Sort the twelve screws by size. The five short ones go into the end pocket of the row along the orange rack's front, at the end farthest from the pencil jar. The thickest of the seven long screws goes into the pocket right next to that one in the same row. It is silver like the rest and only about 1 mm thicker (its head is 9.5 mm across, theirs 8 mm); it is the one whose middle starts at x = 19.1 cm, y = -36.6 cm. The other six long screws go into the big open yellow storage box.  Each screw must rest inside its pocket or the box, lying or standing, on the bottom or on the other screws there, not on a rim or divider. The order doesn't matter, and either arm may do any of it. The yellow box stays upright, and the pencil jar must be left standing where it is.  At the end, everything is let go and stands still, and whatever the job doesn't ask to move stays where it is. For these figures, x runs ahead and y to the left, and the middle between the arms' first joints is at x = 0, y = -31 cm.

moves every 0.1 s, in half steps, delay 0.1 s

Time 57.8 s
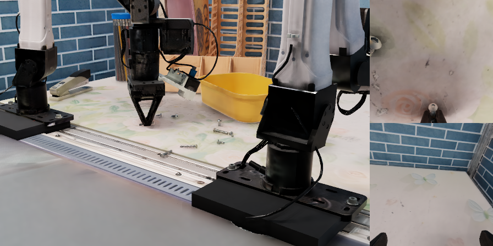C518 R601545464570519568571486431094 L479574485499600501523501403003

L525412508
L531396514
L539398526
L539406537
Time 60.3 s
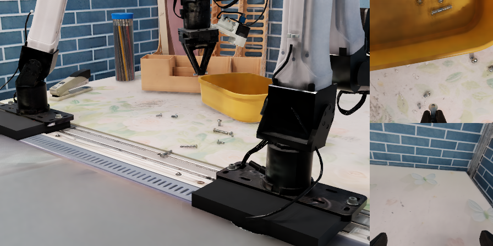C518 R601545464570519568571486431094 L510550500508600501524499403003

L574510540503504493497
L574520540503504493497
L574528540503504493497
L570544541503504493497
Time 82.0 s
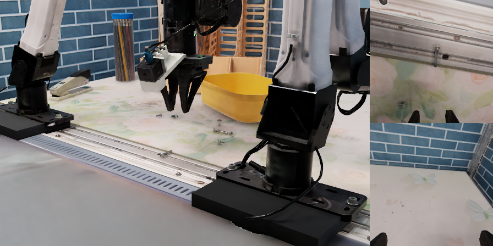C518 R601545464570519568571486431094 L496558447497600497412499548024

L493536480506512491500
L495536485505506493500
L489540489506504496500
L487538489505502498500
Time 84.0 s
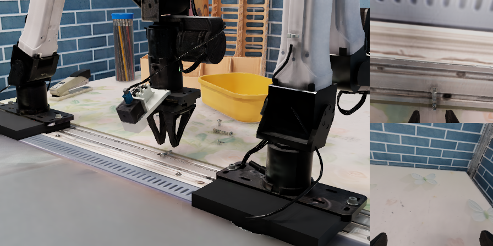C518 R601545464570519568571486431094 L493571442501600500416501555024

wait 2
L496504499
L493508495
L493512495
L498514495
L501516496
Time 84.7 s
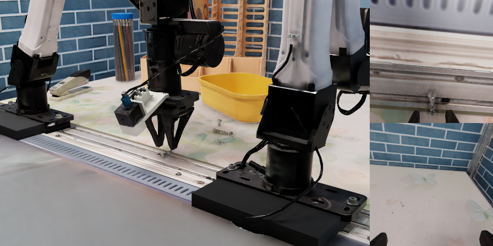C518 R601545464570519568571486431094 L492572441501600501416500555024

L503514499
L503512499
L503508499
L503504497
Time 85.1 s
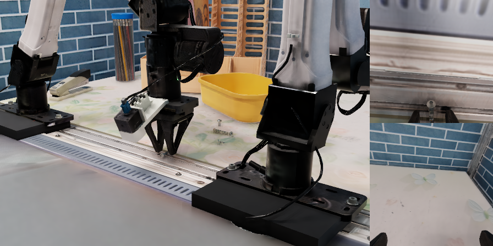C518 R601545464570519568571486431094 L491574441501600501416500555024

hold
hold
hold
hold
L500500500500500500476
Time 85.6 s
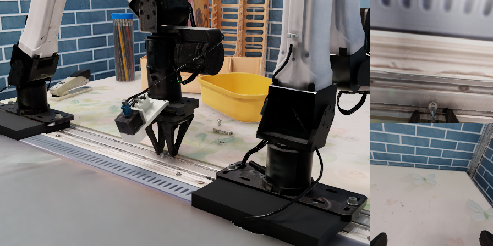C518 R601545464570519568571486431094 L492575441501600500416501555024

L500500500500500500476
L500498500500500500491
hold
L501486503
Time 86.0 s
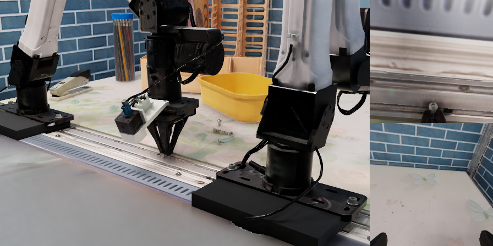C518 R601545464570519568571486431094 L492575441501600500416501555003

L502476505
L503458508
L507440509
L516412515
L519392523
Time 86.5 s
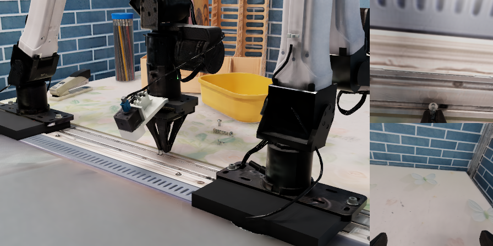C518 R601545464570519568571486431094 L491573442499600502416498555003

L526382538495498496497
L529382550
L516416541
L502446527
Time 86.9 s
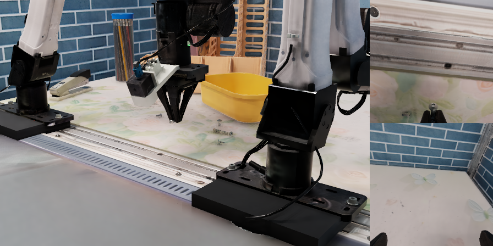C518 R601545464570519568571486431094 L497559446502600500415501552003

L490468513
L491470505
L497470503
L499472502
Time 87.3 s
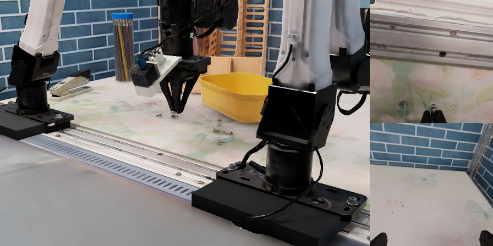C518 R601545464570519568571486431094 L496557448499600502415498553003

L503472499495502496497
L503478497495500496497
L503486497
hold
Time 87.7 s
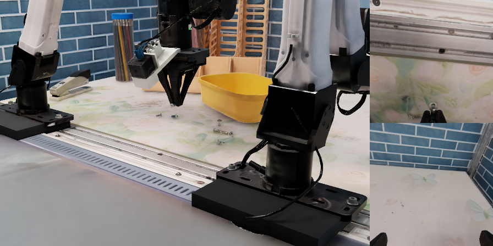C518 R601545464570519568571486431094 L496554448501600500416501554003

hold
hold
hold
hold
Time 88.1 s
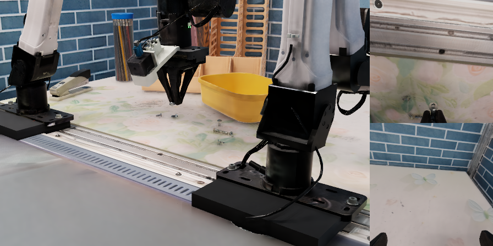C518 R601545464570519568571486431094 L496553448501600500416501554003

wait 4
L518500520
L538498541
L549496560498494499497
L551504567497488501497
L542514566496482505497
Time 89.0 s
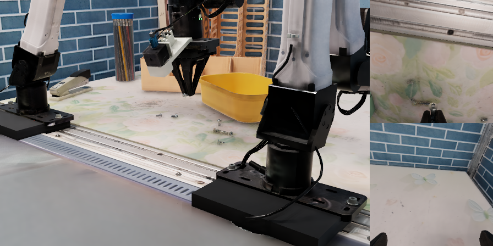C518 R601545464570519568571486431094 L503550455504600498413505549003

L540516561495478507497
L541514559493476508497
L543512560491474507497
L543514560489472506497
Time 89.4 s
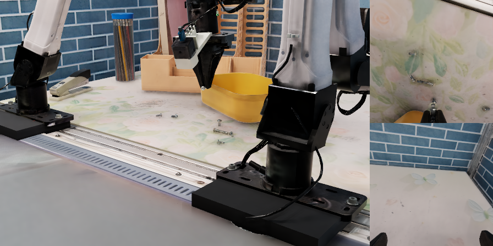C518 R601545464570519568571486431094 L511550467505600495407507537003

L541514559488472508497
L540514557488472508497
L541514555487470510497
L538516556487468510497
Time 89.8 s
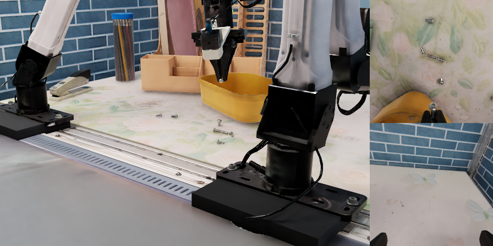C518 R601545464570519568571486431094 L520549478507599490403509521003

L538518556487468512497
L535522557486468514497
L535526559486468514497
L528536559485468516497
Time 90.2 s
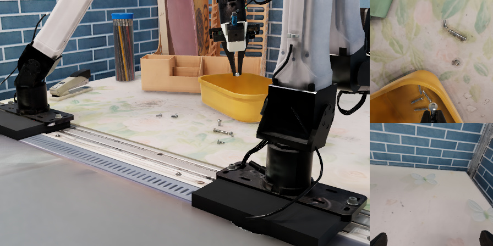C518 R601545464570519568571486431094 L528548489509599486401510504003

L523544556483468515497
L516556552483468515497
L511566549483470515497
L502574538489480513497
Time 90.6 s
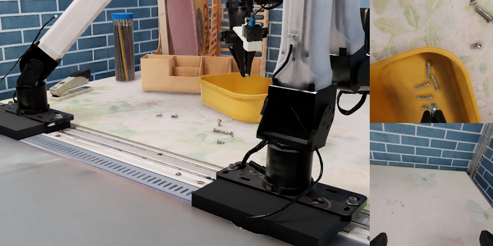C518 R601545464570519568571486431094 L534552501509598481401506487003

L498576527492488510497
L496570516495494507497
L497560503496498505497
L497556501
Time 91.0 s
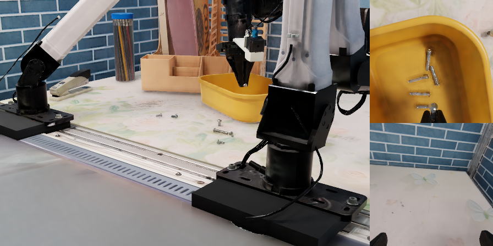C518 R601545464570519568571486431094 L533559507507597479402503480003

L496556500
L492554503
L492550503
L495544502
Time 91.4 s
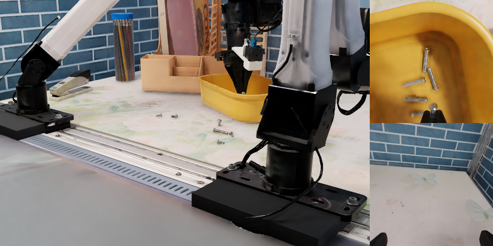C518 R601545464570519568571486431094 L532564507506597478402502479003

L495542502
L494540500
L491538501
L494532500
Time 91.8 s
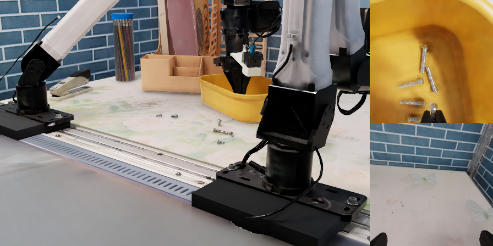C518 R601545464570519568571486431094 L532567508507597478402502479003

L494526498
L497522497
L495522496
L493522495
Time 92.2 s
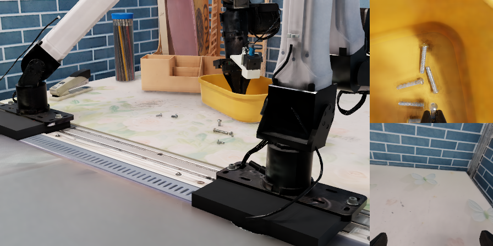C518 R601545464570519568571486431094 L532568509507597478402502479003

L493522495
L493518495
L497514497
L497512497
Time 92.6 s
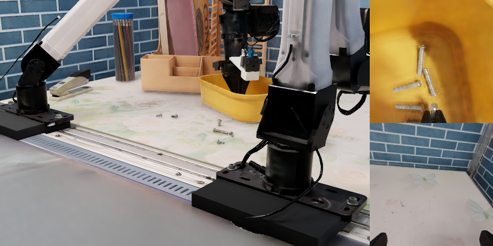C518 R601545464570519568571486431094 L531569508507597478402502479003

L496512499
L496510499
L498506499
hold
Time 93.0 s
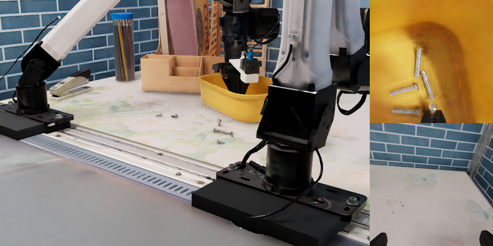C518 R601545464570519568571486431094 L531571508506597477402501479003

hold
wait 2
L500496500500500500514
L500496500500500500512
L511458487500490500509
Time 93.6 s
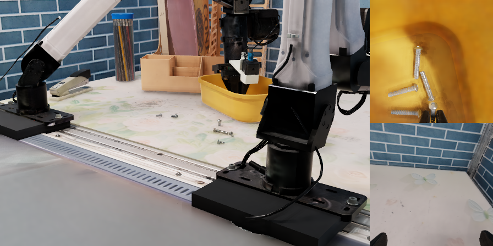C518 R601545464570519568571486431094 L531571508505597477402501479010

L520422476500482500500
L523392458501472498510
L518382438500468500510
L497398421498468506506
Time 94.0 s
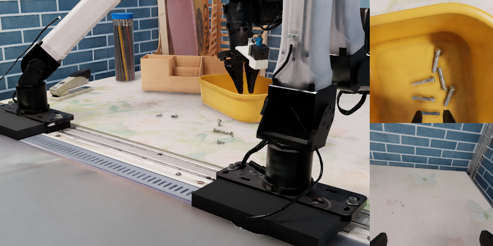C518 R601545464570519568571486431094 L535562506510597478404503472021

L489400420499468504500
L479416429500466500500
L475426438501462496500
L470446441502458494500
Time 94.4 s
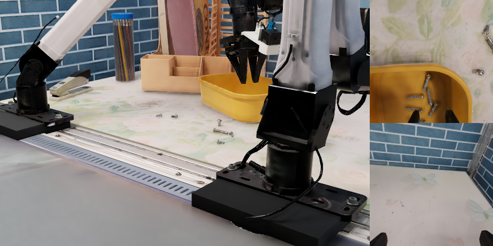C518 R601545464570519568571486431094 L534553494508597478408498460024

L473466442502456490500
L477492444503452488500
L483504446503450486500
L491514453503448482500
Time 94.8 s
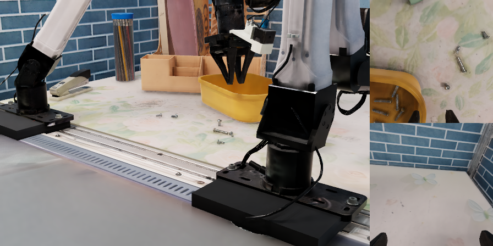C518 R601545464570519568571486431094 L525553483508597478417494444024

L497518458503448477500
L501524466503448477500
L509520471501450475500
L523506481501460475500
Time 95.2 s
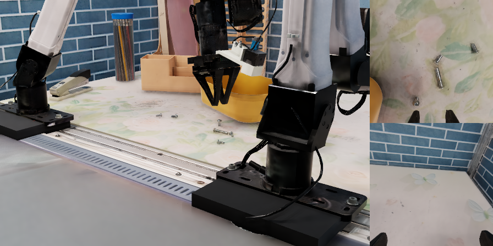C518 R601545464570519568571486431094 L517563476510598481431493428024

L527498487501464475500
L528492490501468475500
L521492491503472477500
L519490490502478479500
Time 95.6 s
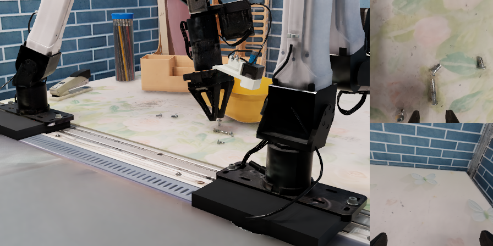C518 R601545464570519568571486431094 L515569473516597482443495418024

L522486494502480479500
L521480495504484480500
L522480498503488482500
L524482499505492483500
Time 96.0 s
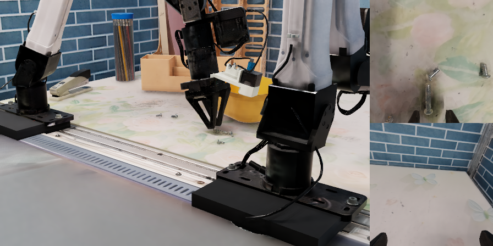C518 R601545464570519568571486431094 L515572472519597483449495414024

L523484501505494483500
L519488501504494484500
L517486500505496487500
L517484500505496487500
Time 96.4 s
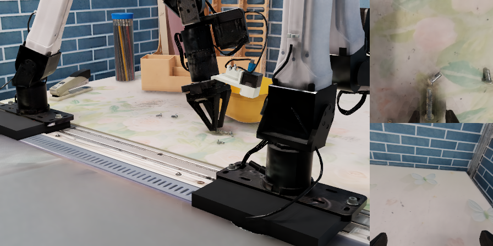C518 R601545464570519568571486431094 L515573471521596483450496413024

L517480500505496487500
L517482500505496487500
L514482501505498487500
L514482501504498489500
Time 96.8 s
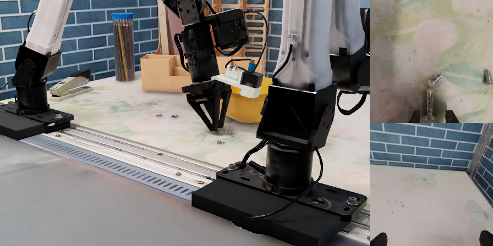C518 R601545464570519568571486431094 L516573471522596484451496413024

L513480501504498489500
L513480501504498491500
L510484502501498492500
L504492501
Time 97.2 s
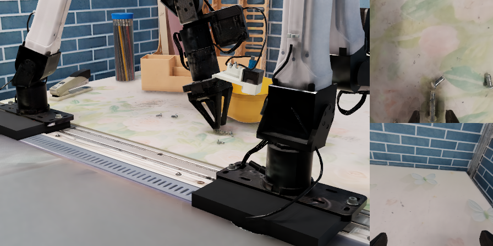C518 R601545464570519568571486431094 L517571471526595486451500413024

hold
L497504501
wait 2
L500508500499502502500
L500514500501506503500
L502520501501508503500
L502520501501508503500
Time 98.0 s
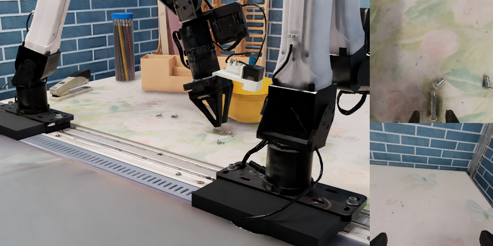C518 R601545464570519568571486431094 L518570471527595486451501413024

L500524500501506503500
L500530500
L498532499
L496534500500504504500
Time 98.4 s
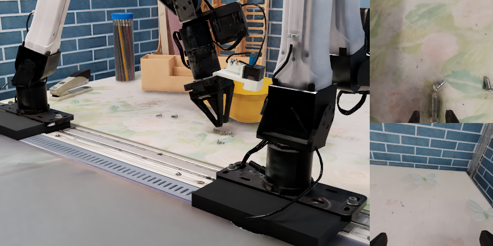C518 R601545464570519568571486431094 L518570471529595485450502413024

L495532502500504506500
L496530500500504506500
L496526500500504506500
L496524499500504504500
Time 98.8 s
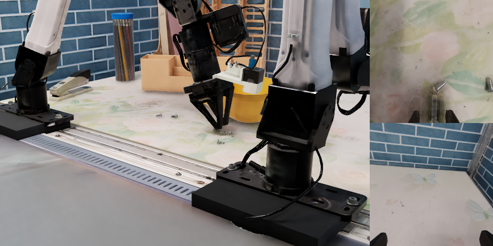C518 R601545464570519568571486431094 L518572471529595485450502413024

L496524499500504504500
L496524500500504506500
L496522500500504506500
L496514500
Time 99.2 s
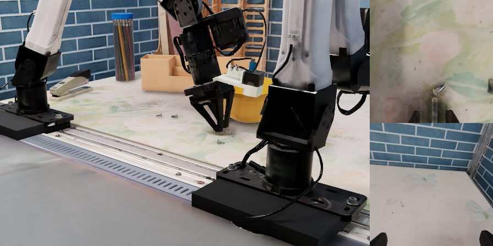C518 R601545464570519568571486431094 L518574471527595486449502414024

hold
hold
hold
L499500497497500501476
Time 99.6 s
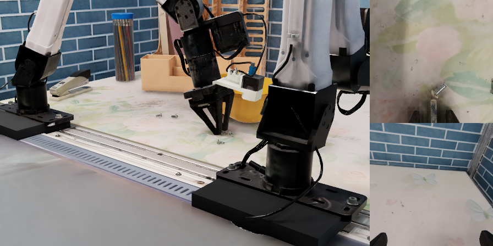C518 R601545464570519568571486431094 L518575471526595486448501415024

L499500497497500501476
L499500497497500501491
hold
L499482504499498502500
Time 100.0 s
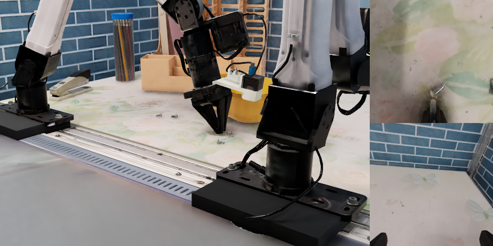C518 R601545464570519568571486431094 L518575471526595485448501415005

L499466508
L499440514503496503496
L503416520504496501496
L507384537504494500496
L504360555507494498496
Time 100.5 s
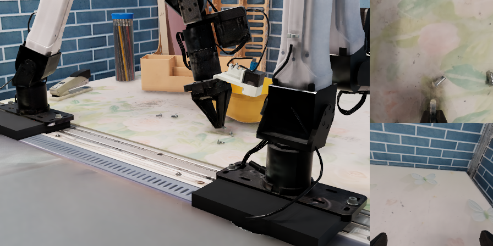C518 R601545464570519568571486431094 L517570472522596485449499414005

L499386547507494498496
L490426530507498498496
L480466512506500502496
L483482506506502502496
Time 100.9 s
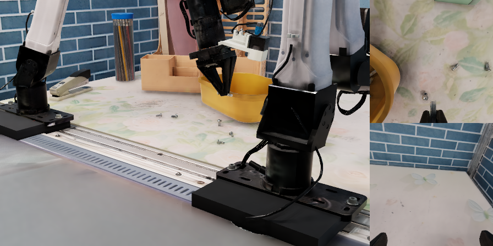C518 R601545464570519568571486431094 L519557478524596487452500412005

L491480505
L496478505
L498478506
L501480503
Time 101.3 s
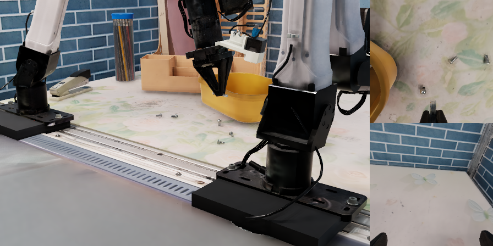C518 R601545464570519568571486431094 L518557479522597488451500413005

L502486501
L503494499
hold
hold
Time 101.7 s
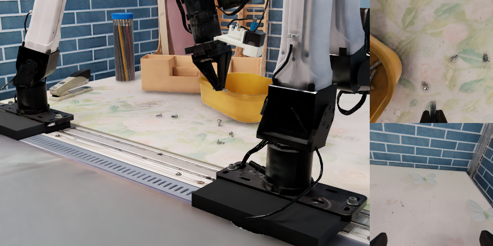C518 R601545464570519568571486431094 L518554479524597489451502413005

hold
L500478532501498503496
L499454566505496504496
L501448589507494505496
L499458601508490507496
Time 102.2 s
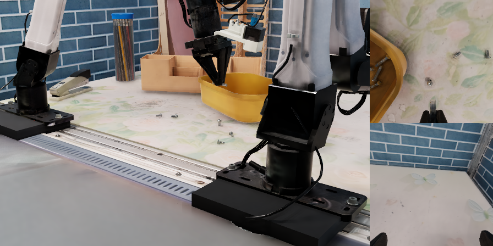C518 R601545464570519568571486431094 L518550483524597490451503413005

L488482596508492512496
L484500588509494514496
L488514590509494514496
L494524592509494514496
